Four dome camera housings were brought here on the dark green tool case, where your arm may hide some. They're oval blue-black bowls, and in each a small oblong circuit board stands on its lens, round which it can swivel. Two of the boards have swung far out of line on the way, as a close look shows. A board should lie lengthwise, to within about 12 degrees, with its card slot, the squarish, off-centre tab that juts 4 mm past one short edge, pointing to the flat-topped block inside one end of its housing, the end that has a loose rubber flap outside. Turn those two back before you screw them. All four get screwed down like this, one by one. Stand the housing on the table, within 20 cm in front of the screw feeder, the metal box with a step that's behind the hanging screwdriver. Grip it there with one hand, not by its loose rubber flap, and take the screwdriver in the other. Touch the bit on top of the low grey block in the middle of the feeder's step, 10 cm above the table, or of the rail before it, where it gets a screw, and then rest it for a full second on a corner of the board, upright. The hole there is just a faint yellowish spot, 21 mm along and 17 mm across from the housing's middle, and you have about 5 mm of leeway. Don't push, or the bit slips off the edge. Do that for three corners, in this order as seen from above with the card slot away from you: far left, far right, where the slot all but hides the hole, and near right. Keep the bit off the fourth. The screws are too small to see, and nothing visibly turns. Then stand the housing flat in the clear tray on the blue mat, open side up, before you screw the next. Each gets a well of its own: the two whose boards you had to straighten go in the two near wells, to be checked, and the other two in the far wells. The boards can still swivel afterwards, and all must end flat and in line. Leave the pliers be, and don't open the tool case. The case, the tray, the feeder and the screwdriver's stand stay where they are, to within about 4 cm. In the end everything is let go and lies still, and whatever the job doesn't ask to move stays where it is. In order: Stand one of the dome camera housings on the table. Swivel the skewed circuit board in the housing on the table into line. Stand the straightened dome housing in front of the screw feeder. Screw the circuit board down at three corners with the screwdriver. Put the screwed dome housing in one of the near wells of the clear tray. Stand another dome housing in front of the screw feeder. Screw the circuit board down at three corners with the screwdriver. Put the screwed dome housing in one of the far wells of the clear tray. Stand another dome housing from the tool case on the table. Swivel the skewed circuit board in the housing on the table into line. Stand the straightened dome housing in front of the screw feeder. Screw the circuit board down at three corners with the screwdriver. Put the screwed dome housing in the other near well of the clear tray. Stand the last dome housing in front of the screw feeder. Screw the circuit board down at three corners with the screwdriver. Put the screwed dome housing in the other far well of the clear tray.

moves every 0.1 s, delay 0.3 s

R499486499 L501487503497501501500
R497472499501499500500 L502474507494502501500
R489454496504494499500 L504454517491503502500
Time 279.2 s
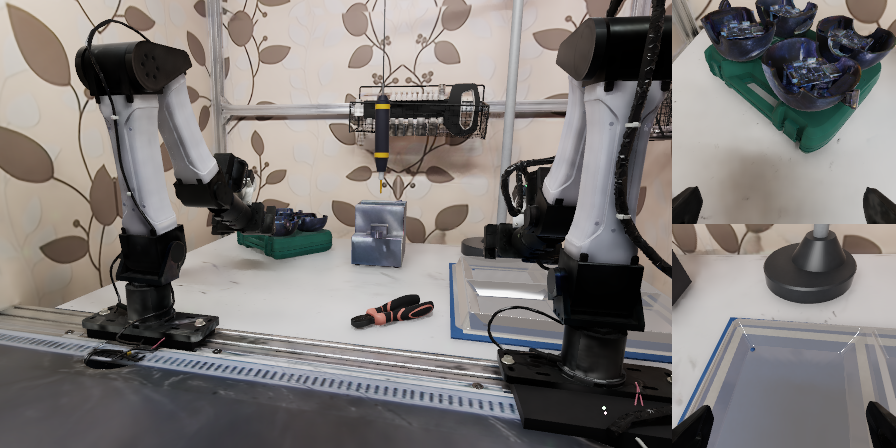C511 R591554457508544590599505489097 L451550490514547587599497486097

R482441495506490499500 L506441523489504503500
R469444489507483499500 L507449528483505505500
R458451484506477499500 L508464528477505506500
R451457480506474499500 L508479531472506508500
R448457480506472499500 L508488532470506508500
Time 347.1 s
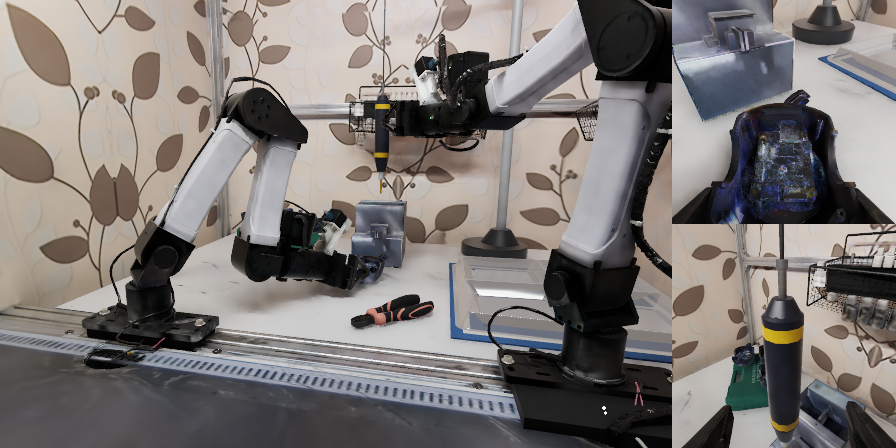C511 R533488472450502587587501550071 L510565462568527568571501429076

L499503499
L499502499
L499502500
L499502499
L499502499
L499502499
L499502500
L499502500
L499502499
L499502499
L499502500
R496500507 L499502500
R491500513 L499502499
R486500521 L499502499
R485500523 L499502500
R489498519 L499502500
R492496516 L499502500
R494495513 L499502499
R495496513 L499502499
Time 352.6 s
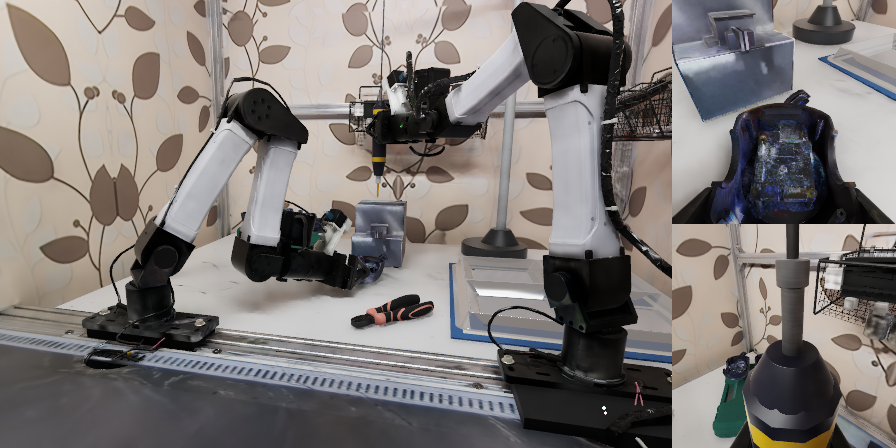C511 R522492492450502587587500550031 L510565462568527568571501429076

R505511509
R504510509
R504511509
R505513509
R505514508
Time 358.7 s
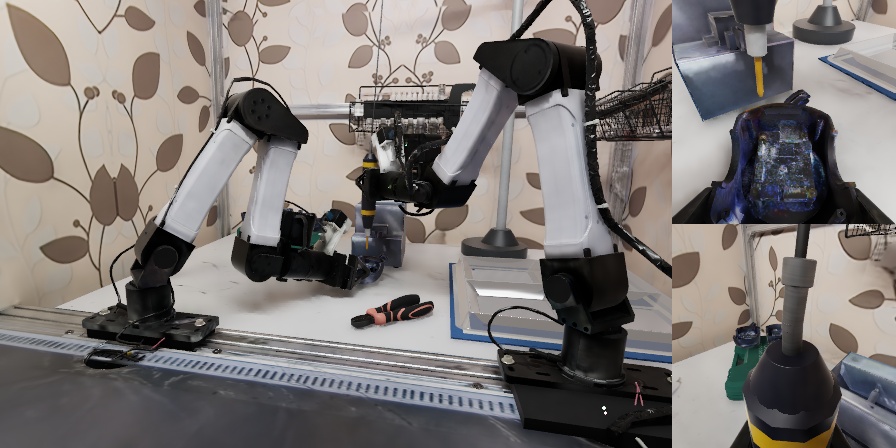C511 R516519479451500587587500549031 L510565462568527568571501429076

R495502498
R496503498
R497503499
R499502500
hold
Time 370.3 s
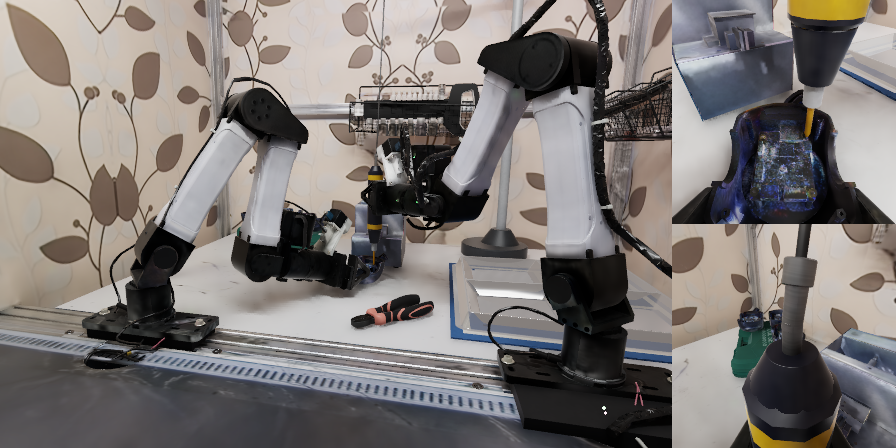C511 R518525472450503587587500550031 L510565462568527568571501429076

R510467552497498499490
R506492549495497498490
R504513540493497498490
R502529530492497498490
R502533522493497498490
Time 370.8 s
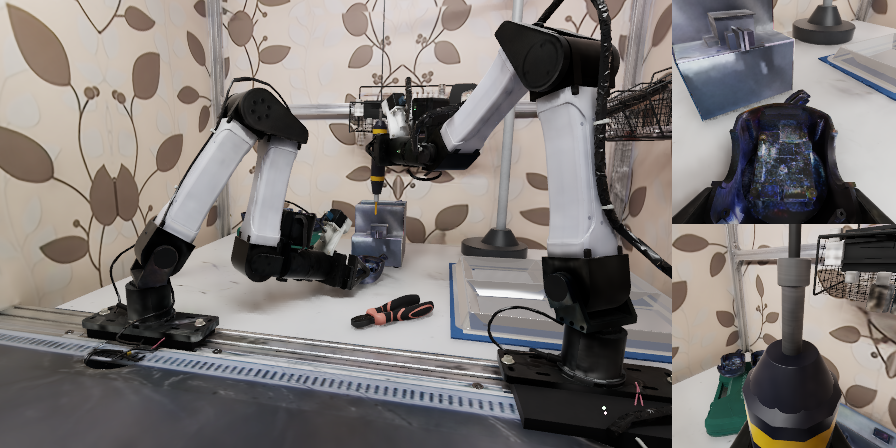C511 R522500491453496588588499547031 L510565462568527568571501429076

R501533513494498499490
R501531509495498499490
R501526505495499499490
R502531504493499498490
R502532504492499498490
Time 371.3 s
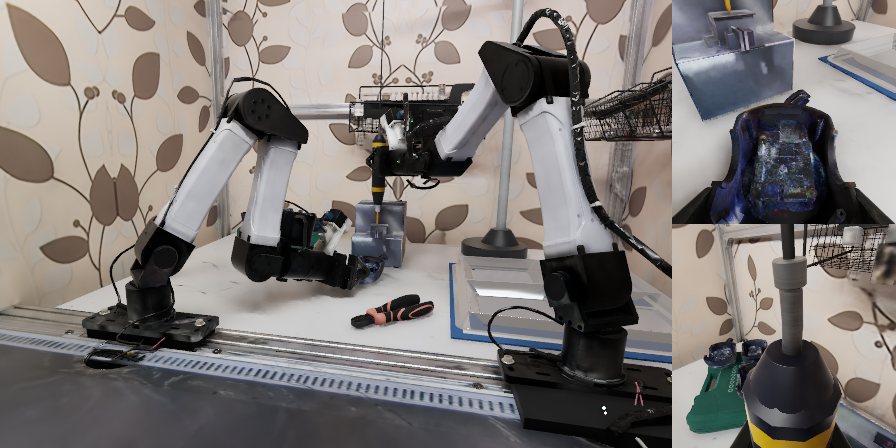C511 R523509500451502587587500549031 L510565462568527568571501429076

R503532504492499498490
R503522503493499498490
R503513503494499498490
R501500498495499499490
R499488494496499499490
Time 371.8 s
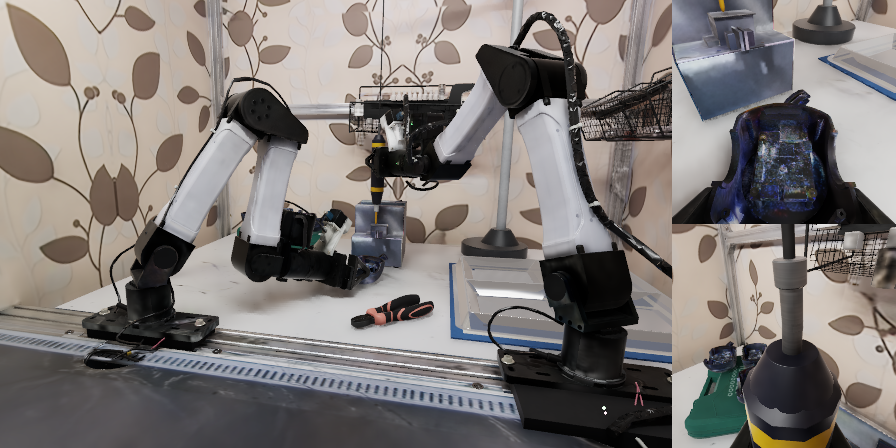C511 R523509501451499587587500549031 L510565462568527568571501429076

R494488480496499499490
R492489467
R488489461
R486495460501500501490
R487500462
R490506462503502502490
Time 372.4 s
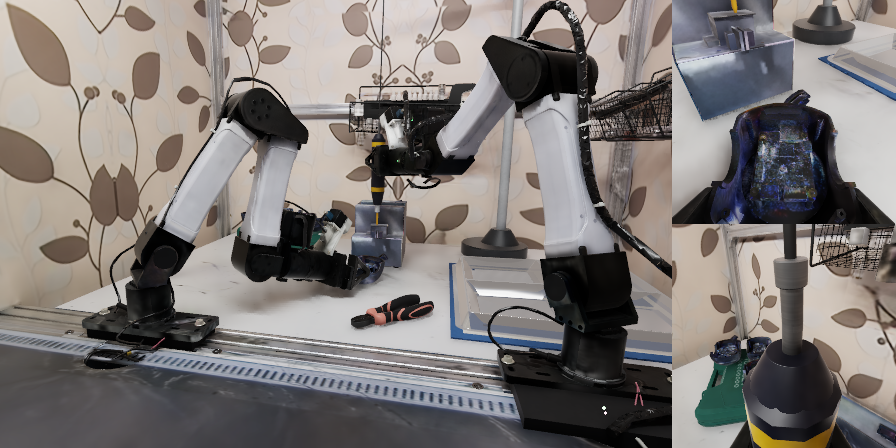C511 R522509495450504587587500550031 L510565462568527568571501429076

R493501471503502502490
R493499472504502503490
R493498471505502503490
R491501467506501504490
R492498473505501504490
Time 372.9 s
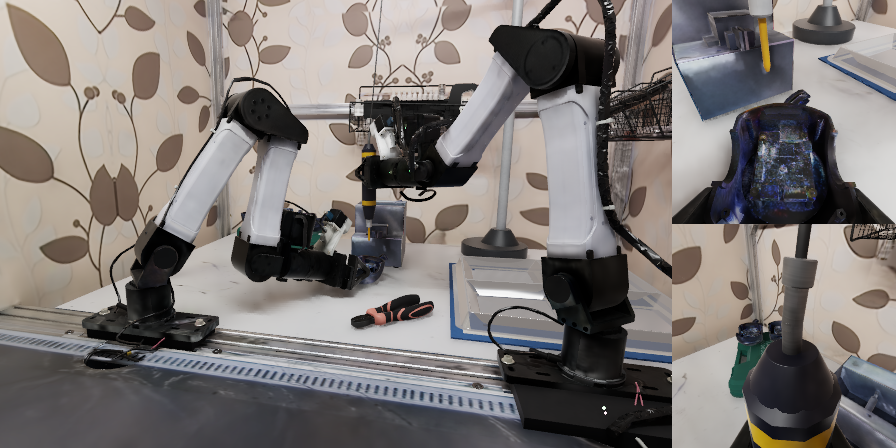C511 R515515479449506586586500551031 L510565462568527568571501429076

R494498480505501504490
R497497485505502503490
R498497487505501503490
R498498489504501503490
R497499492503500503490
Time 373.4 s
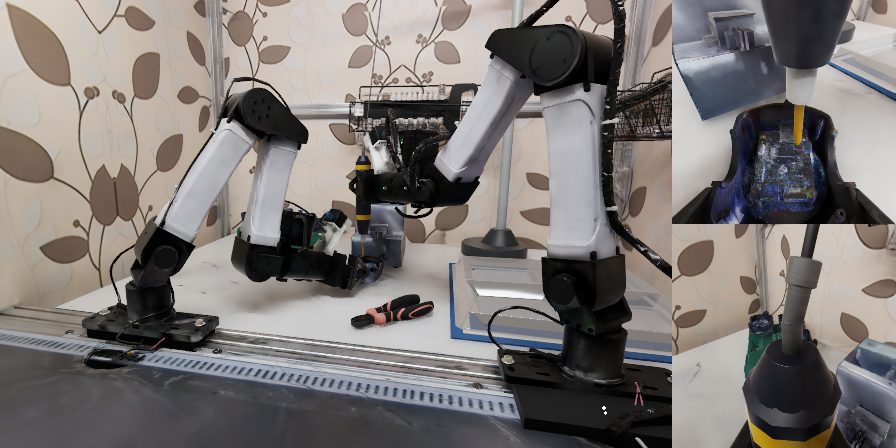C511 R512521469450504586586500550031 L510565462568527568571501429076

R497499494502500502490
R497502495
R497506496
R497508497
R496511498
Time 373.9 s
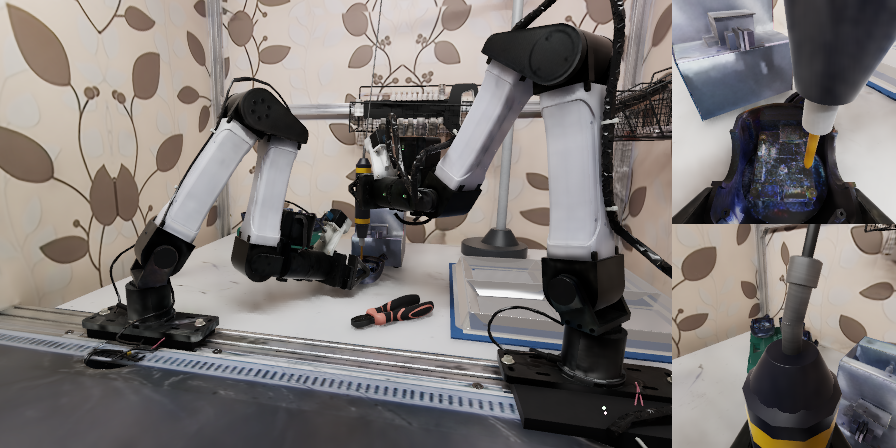C511 R512522465451500587587500549031 L510565462568527568571501429076

R497509498
R497506498
R497503499
R497502499
R497503499
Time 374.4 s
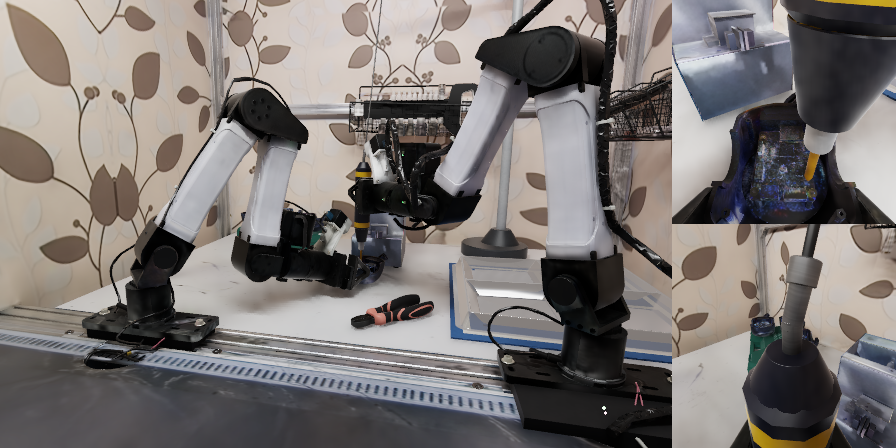C511 R512524464451500587587500549031 L510565462568527568571501429076

R497503499
R497503500
R498503500
R499502500
hold
hold
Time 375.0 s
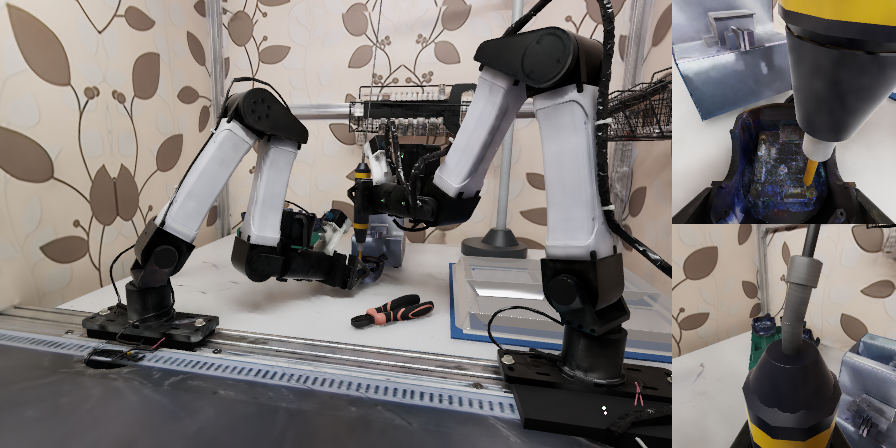C511 R511524464451500587587500549031 L510565462568527568571501429076

hold
R499505500498500499490
R499511500496500497490
R499512500495500497490
R500513500495500497490
R501513501495500497490
R501512501496500497490
R501512501496500497490
R501511500496500497490
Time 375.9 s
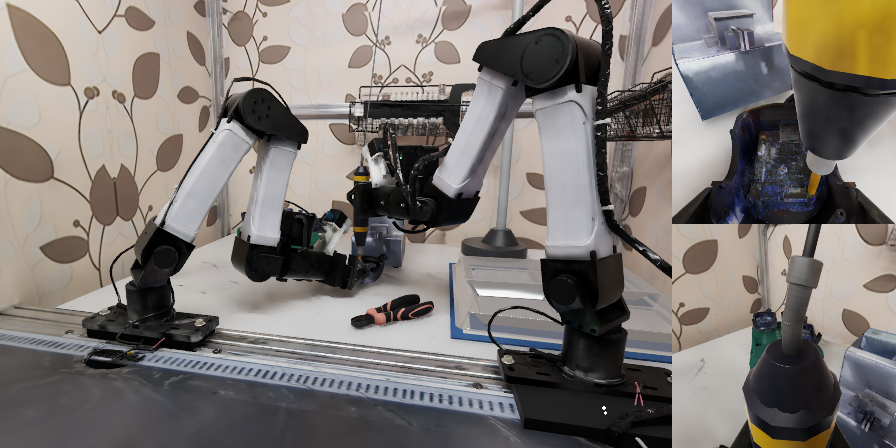C511 R511526463450502587587500550031 L510565462568527568571501429076

R501512500495500497490
R501514500495500496490
R501512500495500497490
R501511500496500497490
R501512500495500497490
R501513500495500497490
R501512500495500497490
R501511500496500497490
R501510501496500497490
R501509501497500498490
R501493502499500500490
R502478503502500501490
R502470504503500502490
R505457509503500502490
R508447515503500503490
R510445517503500502490
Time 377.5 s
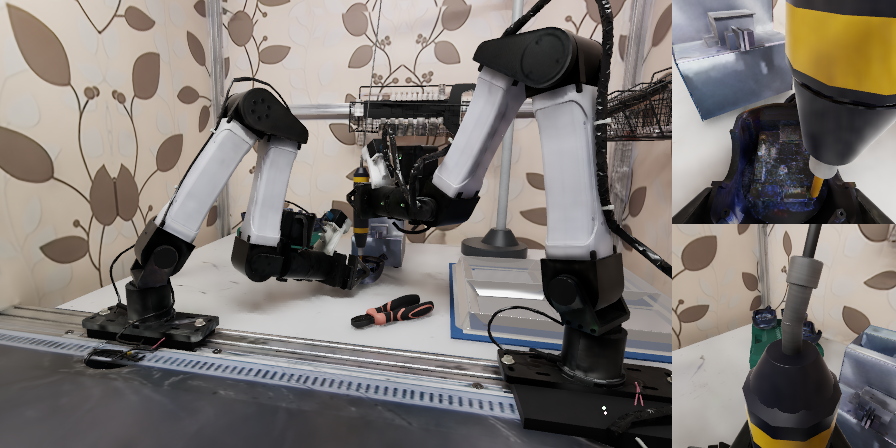C511 R511526464450503587587500550031 L510565462568527568571501429076

R514447521 L500498501
R515452523 L500496501501500499490
R516454524 L500494501
R513464517 L500494501
R514464517500498500490 L501491502502500497490
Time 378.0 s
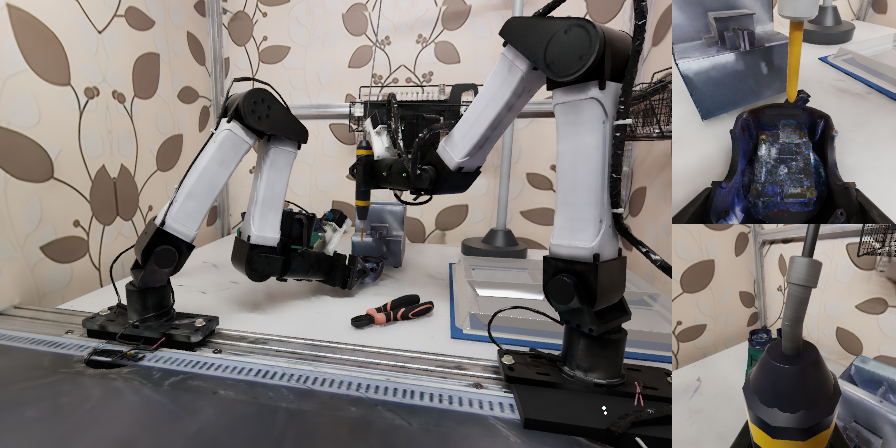C511 R513511469451500587587500549031 L510565462568527568571501429076

R515463520 L501487502503500495490
R519457526500499500490 L502484503504500494490
R516464520 L502484503504500494490
R513470519 L502481502504500494522
R512475520498498499490 L502478502504500493522
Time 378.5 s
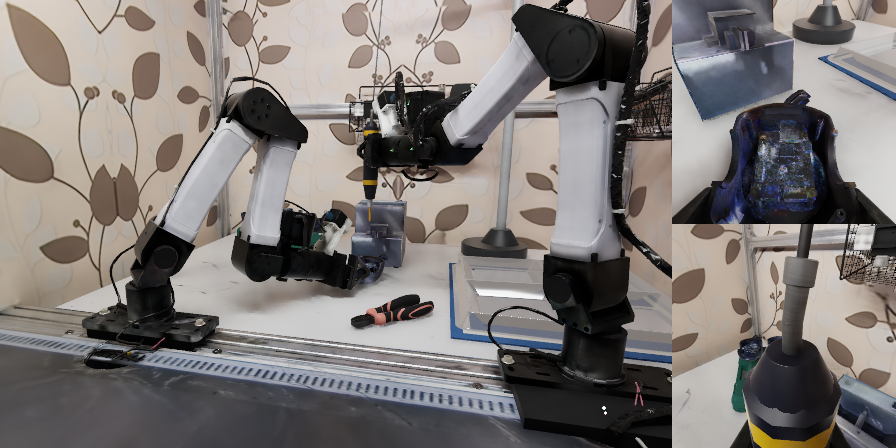C511 R517501479451502587587500549031 L510565462568527568571501429076

R510480517497498499490 L499466499502500495515
R510483511 L500445499503500494500
R507489503 L498429495502500495500
R504493501 L495429491499499498500
R504491501 L493449490496499501500
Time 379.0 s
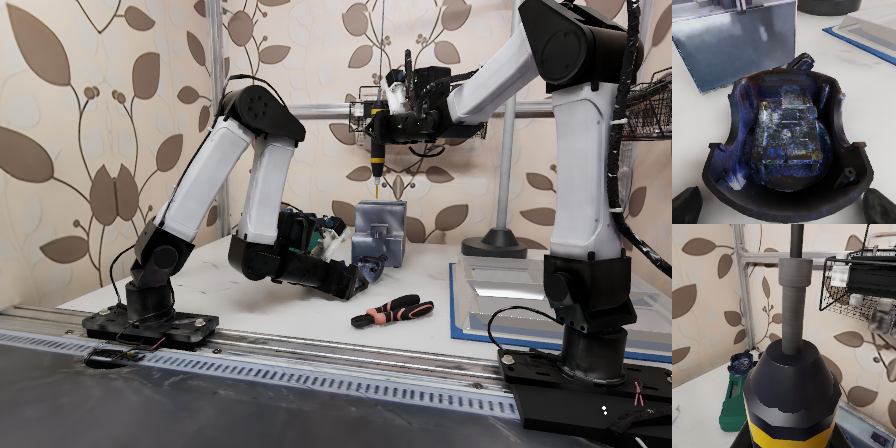C511 R521491487451502587587500549031 L507569459565537566570503429097

R505488501501500501540 L488467489492499506500
R505487501502500501540 L488478492491498508500
R505488502502501501526 L491473493493498506500
R505489501 L495466496496498501500
R503492500 L500468500499498498500
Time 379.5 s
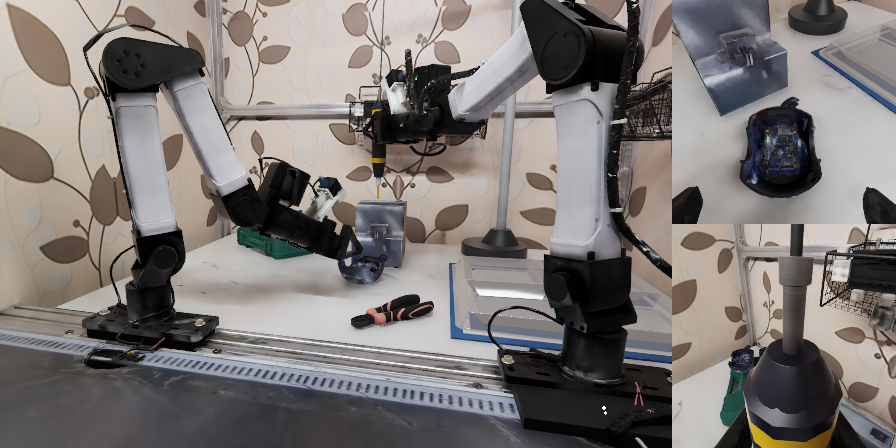C511 R521492487450505586586500550057 L503551454564545562569502428097

R502495499 L502468502500498496500
R501496499 L505465504502498494500
R501496499 L508458505503498491500
R501496499 L511453507505498489500
R501496499 L512453508505498489500
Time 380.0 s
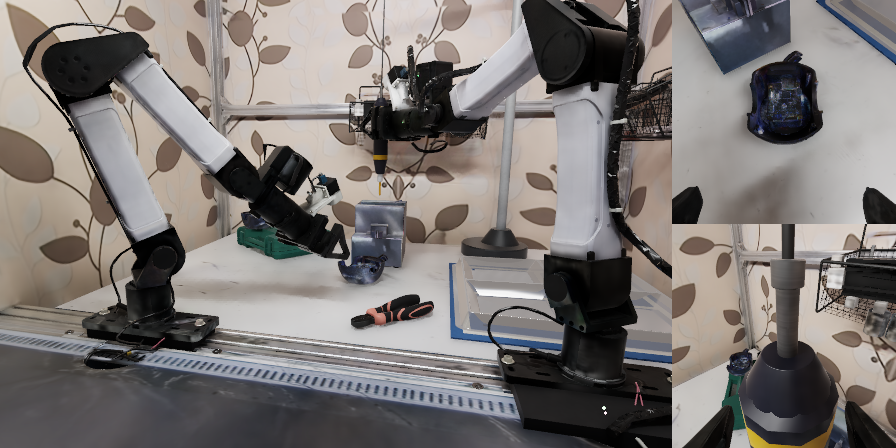C511 R522490487450504587587501550070 L496552448555563555569504427097

R501496499 L512454508505498489500
R501496499 L513455509506498488500
R501496499 L515457510507498486500
R501496499 L517458511508498485500
R501497499 L518457513508498484500
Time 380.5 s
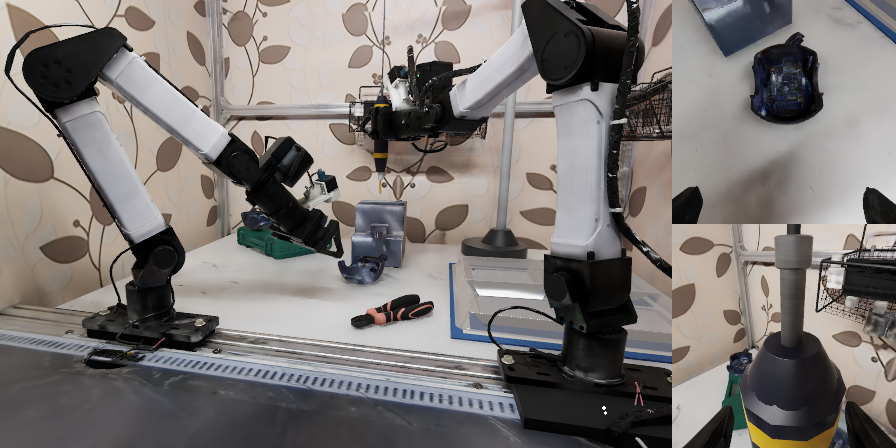C511 R522490487450504587587501550070 L494551446550569552569505427097

R501498499 L520456514509498484500
L520455515510498483500
L521454516510498483500
L520457515509498484500
L517466513508498486500
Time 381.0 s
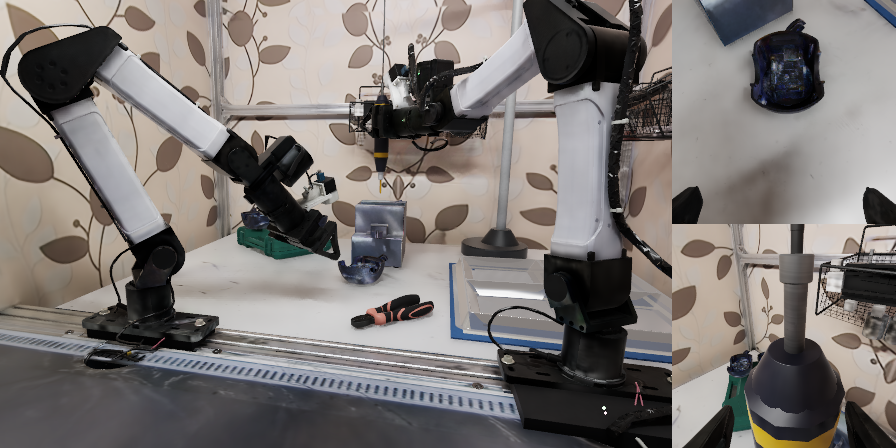C511 R523489487450503587587500550070 L492551445548571550569505428097

L512478509506499490500
L508486506504499493500
L506491504503500495500
L504494503502500496500
L502497502
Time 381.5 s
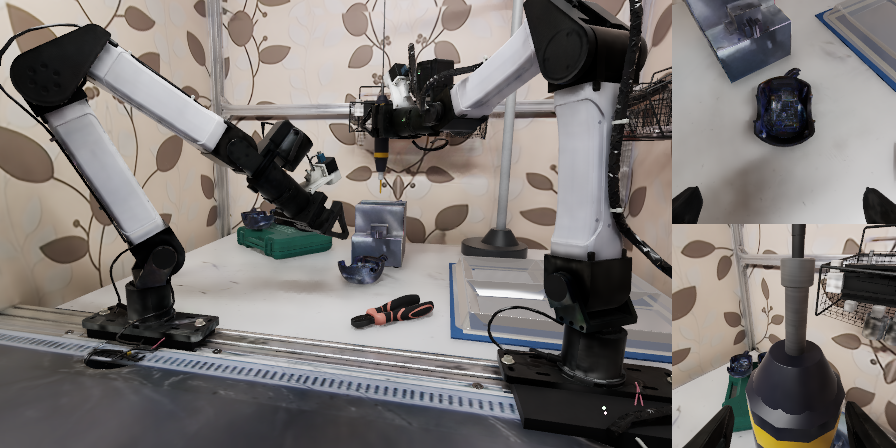C511 R523489487450503587587500550070 L496542448555563555570501429097

hold
L499502499
L499504498
L499504498
L498504498
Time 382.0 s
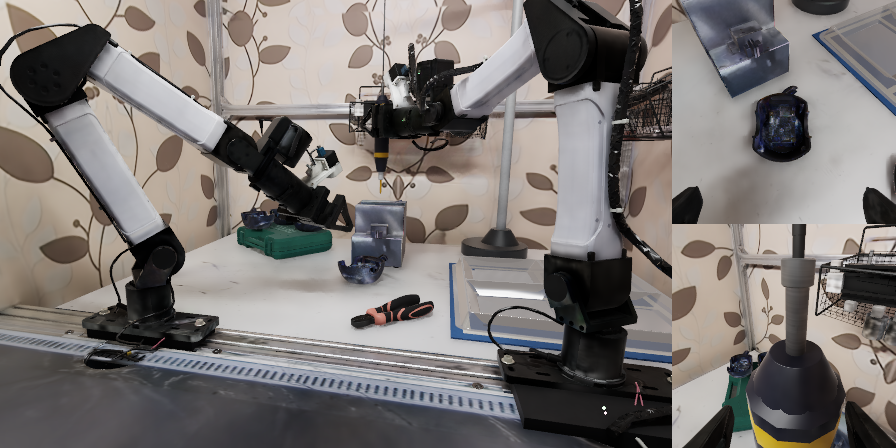C511 R523489487450503587587500550070 L498539449558558557570500429097

L498504498
L499504498
L499504498
L499504499
L499504499
L499503499
L499502499
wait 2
R507501487 L495500514499500503500
R514501474 L490498528498500506500
R513499477 L492496525498500505500
R511496479501501500500 L496490528499503505500
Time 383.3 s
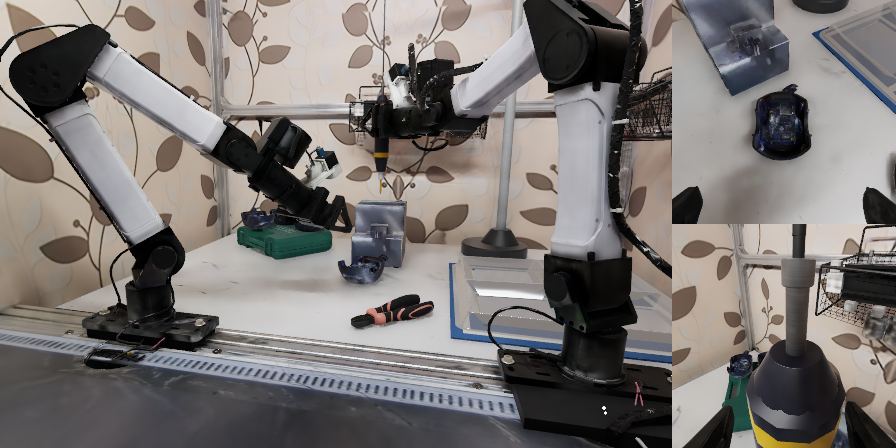C511 R523489487450503587587500550070 L498540449558559557570500429097

R507502481499502499500 L497489530499505505500
R508514478495504498500 L493489540498504507500
R506513484495504498500 L495491530498504505500
R501516489493506497500 L497492528498505506500
R494524493491508496500 L496494530497505506500
